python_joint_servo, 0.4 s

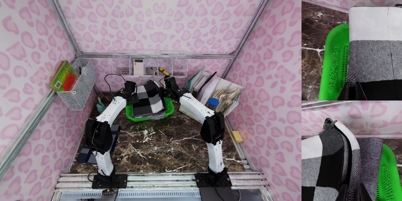R joints 29 122 115 -32 3 24, 529 -23 215, 70 32 -64, 18 -94 -28, 17. L joints -16 107 95 -41 -9 -27, 481 191 185, 61 -1 -79, 19 -97 16, 9. Camera -122 60 882, 65 0 -76, -1 -100 -1
right.servo_j([0.501, 2.131, 2.006, -0.560, 0.060, 0.416])
right.gripper.move(0.017)
left.servo_j([-0.285, 1.861, 1.661, -0.724, -0.162, -0.476])
left.gripper.move(0.009)

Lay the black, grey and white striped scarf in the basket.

right.servo_j([0.494, 2.127, 1.898, -0.493, 0.067, 0.405])
right.gripper.move(0.036)
left.servo_j([-0.291, 1.875, 1.606, -0.567, -0.087, -0.481])
left.gripper.move(0.036)
